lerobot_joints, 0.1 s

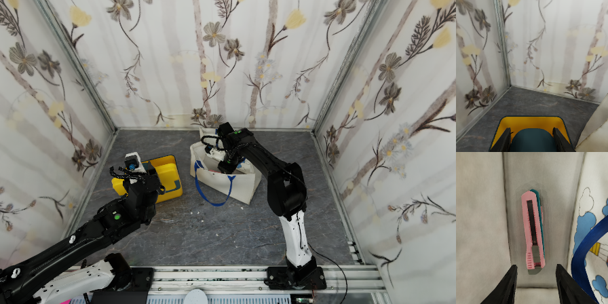R joints 29 123 110 -65 -4 -31, 400 -60 117, 14 16 -98, 87 -49 4, 44. L joints -43 54 41 -11 -62 -22, 289 230 293, 93 32 -17, 33 -95 1, 48. Camera -125 -43 891, 63 -2 -78, -1 -100 2
{"right_j1.pos": 29.4, "right_j2.pos": 123.0, "right_j3.pos": 110.4, "right_j4.pos": -65.2, "right_j5.pos": -4.4, "right_j6.pos": -31.5, "right_grip.pos": 45, "left_j1.pos": -43.1, "left_j2.pos": 53.5, "left_j3.pos": 41.2, "left_j4.pos": -10.8, "left_j5.pos": -61.6, "left_j6.pos": -21.9, "left_grip.pos": 48}

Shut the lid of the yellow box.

{"right_j1.pos": 28.6, "right_j2.pos": 114.3, "right_j3.pos": 108.5, "right_j4.pos": -61.8, "right_j5.pos": -4.2, "right_j6.pos": -27.0, "right_grip.pos": 46, "left_j1.pos": -30.4, "left_j2.pos": 64.0, "left_j3.pos": 57.8, "left_j4.pos": -37.0, "left_j5.pos": -38.2, "left_j6.pos": -30.4, "left_grip.pos": 5}
